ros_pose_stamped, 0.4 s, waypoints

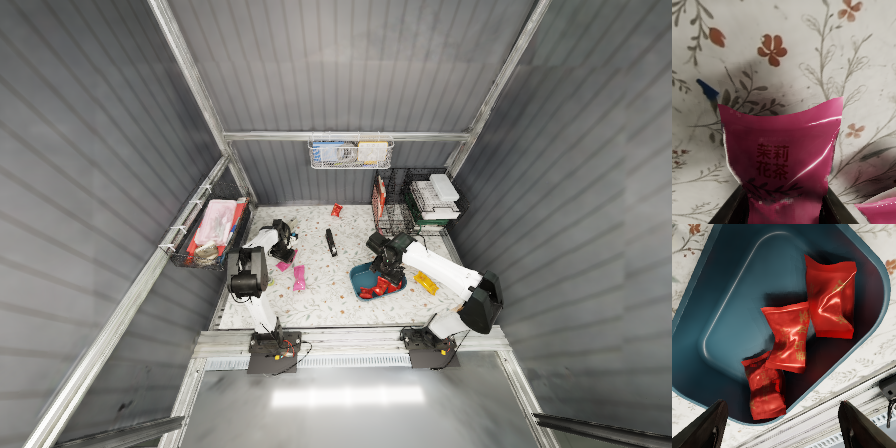R 205 -138 141, 3 -3 -100, -62 -79 0, 74. L 351 308 33, 5 -3 -100, -47 -89 1, 42. Camera -114 66 882, 63 -1 -78, -2 -100 0
right_pose: {position: {x: 0.2055, y: -0.1375, z: 0.1410}, orientation: {x: 0.945, y: -0.327, z: 0.021, w: 0.010}}
right_gripper: {position: 0.0740}
left_pose: {position: {x: 0.3513, y: 0.3078, z: 0.0331}, orientation: {x: 0.971, y: -0.239, z: 0.027, w: 0.010}}
left_gripper: {position: 0.0425}

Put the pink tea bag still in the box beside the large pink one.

right_pose: {position: {x: 0.2076, y: -0.1376, z: 0.1322}, orientation: {x: 0.949, y: -0.314, z: -0.007, w: 0.010}}
right_gripper: {position: 0.0651}
left_gripper: {position: 0.0637}
